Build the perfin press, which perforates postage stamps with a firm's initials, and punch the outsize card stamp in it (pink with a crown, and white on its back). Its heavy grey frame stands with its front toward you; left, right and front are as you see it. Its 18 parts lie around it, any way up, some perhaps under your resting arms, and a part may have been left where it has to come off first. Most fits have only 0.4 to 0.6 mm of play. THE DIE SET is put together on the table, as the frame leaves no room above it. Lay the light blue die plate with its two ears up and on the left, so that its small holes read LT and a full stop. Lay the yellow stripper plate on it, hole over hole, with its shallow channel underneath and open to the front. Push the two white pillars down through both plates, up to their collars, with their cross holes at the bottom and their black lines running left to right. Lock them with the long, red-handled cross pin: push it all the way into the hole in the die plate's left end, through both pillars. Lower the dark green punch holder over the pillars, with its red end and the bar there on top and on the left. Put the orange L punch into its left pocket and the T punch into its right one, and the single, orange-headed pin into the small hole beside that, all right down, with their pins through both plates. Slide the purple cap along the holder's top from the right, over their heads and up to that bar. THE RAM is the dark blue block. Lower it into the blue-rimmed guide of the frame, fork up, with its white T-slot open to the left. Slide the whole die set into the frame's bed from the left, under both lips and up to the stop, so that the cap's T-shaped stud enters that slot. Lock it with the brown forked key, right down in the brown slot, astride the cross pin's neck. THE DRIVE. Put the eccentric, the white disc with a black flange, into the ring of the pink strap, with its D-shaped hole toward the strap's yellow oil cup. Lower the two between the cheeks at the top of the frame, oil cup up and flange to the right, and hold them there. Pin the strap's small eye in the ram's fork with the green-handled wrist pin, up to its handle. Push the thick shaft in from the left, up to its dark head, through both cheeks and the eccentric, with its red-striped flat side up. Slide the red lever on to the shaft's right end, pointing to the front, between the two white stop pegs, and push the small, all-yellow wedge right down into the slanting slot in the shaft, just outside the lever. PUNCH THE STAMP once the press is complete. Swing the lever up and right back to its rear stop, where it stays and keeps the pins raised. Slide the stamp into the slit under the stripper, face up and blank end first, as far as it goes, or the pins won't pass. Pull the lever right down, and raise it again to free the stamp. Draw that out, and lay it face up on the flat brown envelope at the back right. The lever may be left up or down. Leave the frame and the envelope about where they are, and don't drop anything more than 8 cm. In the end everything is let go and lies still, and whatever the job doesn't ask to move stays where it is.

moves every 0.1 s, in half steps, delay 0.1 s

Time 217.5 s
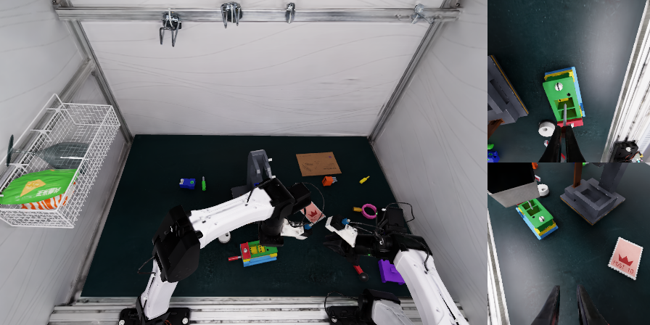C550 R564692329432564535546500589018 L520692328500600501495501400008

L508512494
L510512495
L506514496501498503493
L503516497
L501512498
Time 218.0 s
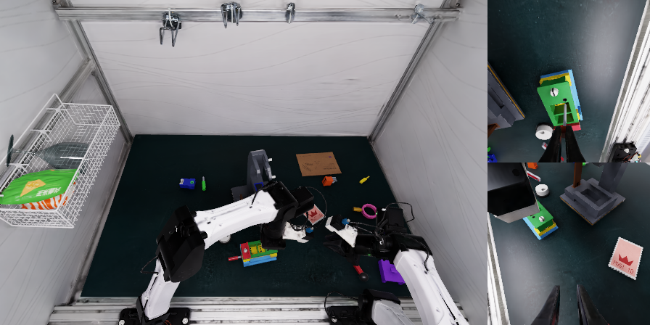C550 R564692329432564535546500589018 L521695327499600500495500400008

L499510497
L498510495
L496510494
L494510494
L496508494
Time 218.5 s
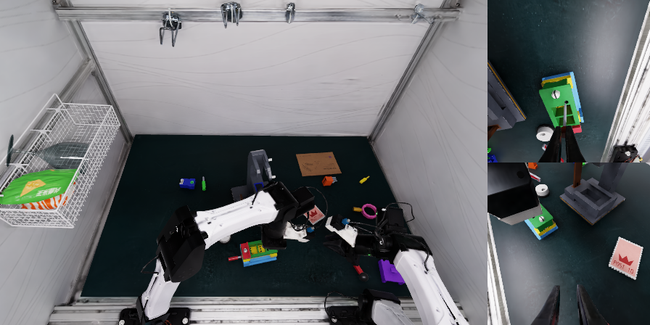C550 R564692329432564535546500589018 L522695327499600501496501400008

L497506497
hold
hold
hold
L499502502
L499502504
L499502504
L499502504
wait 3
L500502500500502500509
L501502498
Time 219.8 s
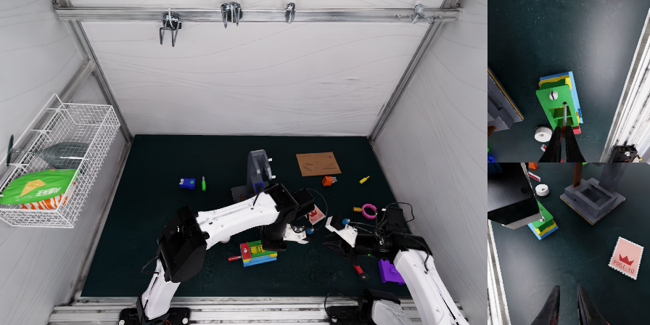C550 R564692329432564535546500589018 L521696327498600501496501400008

hold
L501502498
L500504500
L500504500
L500506500
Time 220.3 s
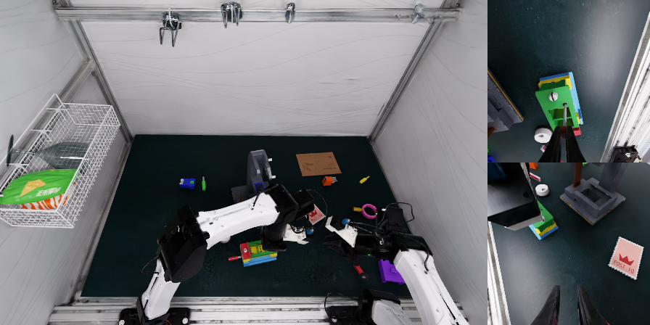C550 R564692329432564535546500589018 L521697327498600501496501400008

L500506500
L498508499
L500508500
L500506500
hold
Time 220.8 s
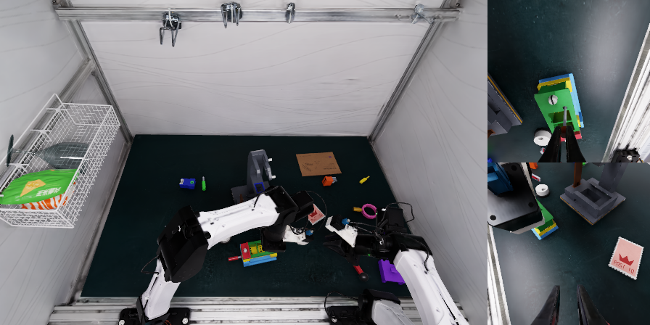C550 R564692329432564535546500589018 L521698327498600501496501400008

hold
hold
hold
L498510499
L497522501
L499528502
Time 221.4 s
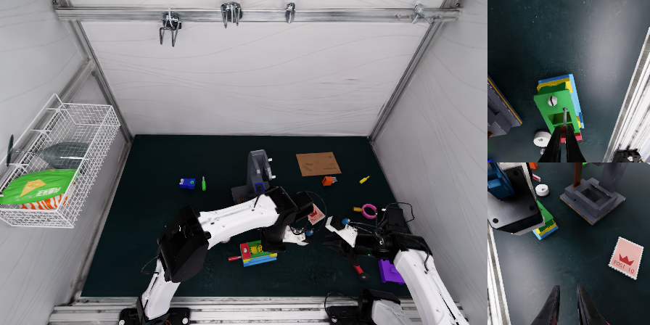C550 R564692329432564535546500589018 L521700327498600501495501400008

L505526504
L505522504
L505516504
L504514501
L502514501
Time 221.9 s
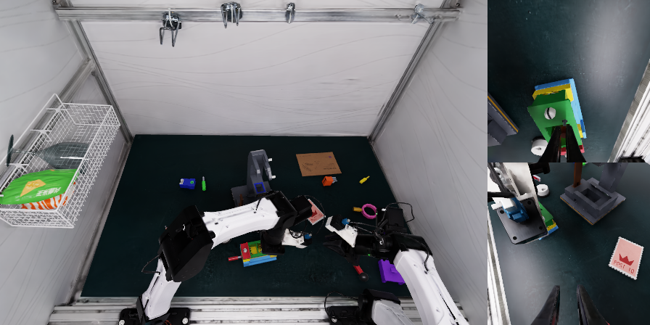C550 R564692329432564535546500589018 L521704327498600501495501400008

L500518500
L500518500
L502510501
L502504501
L498504499
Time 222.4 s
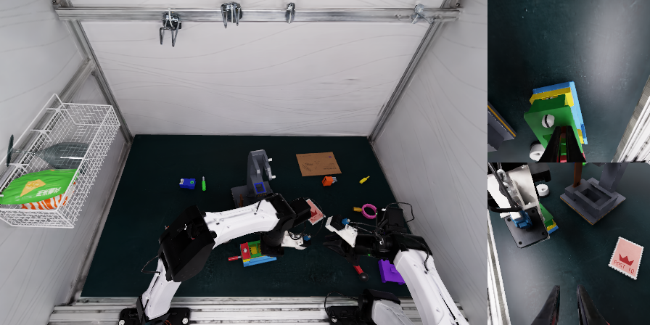C550 R564692329432564535546500589018 L521707327498600502495501400008

L498504499
L498504499
L498504499
L500504500
L498504499
L498504499
L498504499
L500504500
L500504500
L498504499
R514490507501494492505 L498504499499498502514
R529480514502490484505 L498504499499498502512
R539468522506484477500 L501470498499500502507
R543462523509480474500 L499440496
R530474511507482479500 L501436496
